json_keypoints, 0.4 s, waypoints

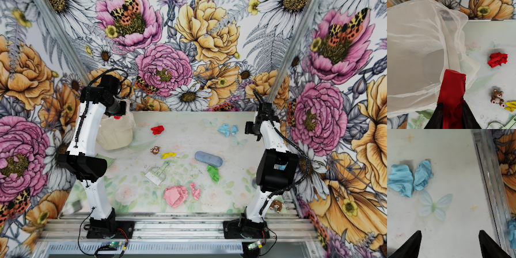R 450 -404 156, 48 -11 -87, -20 -98 1, 71. L 459 304 302, 51 21 -83, 10 -98 -19, 21. Camera -130 -72 878, 64 0 -77, 0 -100 0
{"right": {"points": [392.2, -390.8, 260.6, 459.2, -359.1, 155.9, 440.9, -447.9, 156.5]}, "left": {"points": [397.5, 277.8, 401.6, 461.0, 283.5, 297.9, 456.9, 323.7, 305.7]}}

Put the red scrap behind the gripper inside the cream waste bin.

{"right": {"points": [392.4, -390.9, 260.7, 459.4, -359.3, 156.1, 441.2, -447.9, 156.7]}, "left": {"points": [408.4, 409.0, 407.3, 486.1, 418.5, 315.8, 486.0, 438.1, 319.9]}}
